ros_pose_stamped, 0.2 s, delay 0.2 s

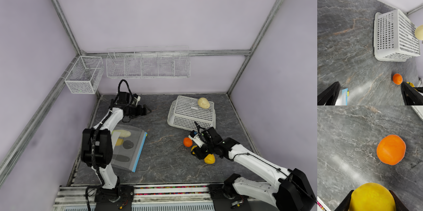R 202 -151 84, 26 38 -89, 63 -76 -14, 53. L 429 156 163, 39 -63 -67, -21 -77 60, 95. Camera -116 78 886, 64 -2 -77, -2 -100 0
right_pose: {position: {x: 0.2015, y: -0.1510, z: 0.0837}, orientation: {x: -0.919, y: -0.314, z: -0.192, w: 0.141}}
right_gripper: {position: 0.0529}
left_pose: {position: {x: 0.4290, y: 0.1561, z: 0.1634}, orientation: {x: 0.914, y: -0.031, z: 0.223, w: 0.337}}
left_gripper: {position: 0.0949}

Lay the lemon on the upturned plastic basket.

right_pose: {position: {x: 0.2270, y: -0.1517, z: 0.0967}, orientation: {x: -0.930, y: -0.276, z: -0.199, w: 0.137}}
right_gripper: {position: 0.0480}
left_pose: {position: {x: 0.4290, y: 0.1560, z: 0.1636}, orientation: {x: 0.914, y: -0.032, z: 0.223, w: 0.337}}
left_gripper: {position: 0.0960}
